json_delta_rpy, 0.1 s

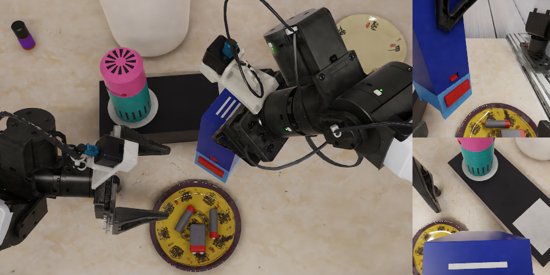R 273 -53 208, 30 53 -80, 81 -58 -8, 64. L 209 53 139, 1 -98 -18, -100 -1 2, 93. Camera 3 -2 745, 41 -2 -91, -1 -100 2

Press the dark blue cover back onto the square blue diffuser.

{"right": {"position": {"x": 8.3, "y": -3.2, "z": -2.0}, "rotation": {"roll": -0.3, "pitch": 0.3, "yaw": -4.1}, "grip": 0.24}, "left": {"grip": 1.00}}
